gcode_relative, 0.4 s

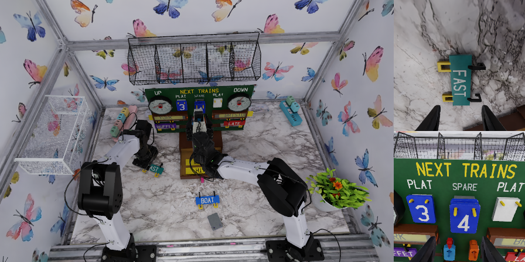R 460 27 243, 100 2 -3, 2 -100 2, 55. L 355 249 64, 8 -4 -100, 91 -41 9, 47. Camera -89 36 945, 57 0 -82, -3 -100 -2

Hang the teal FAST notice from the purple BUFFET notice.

T1 G91 G1 X0.4 Y-0.5 Z-1.1 A-0.4 B0.0 C-0.2 S55.2
T2 G91 G1 X0.0 Y0.0 Z0.0 A0.0 B0.0 C0.0 S47.8
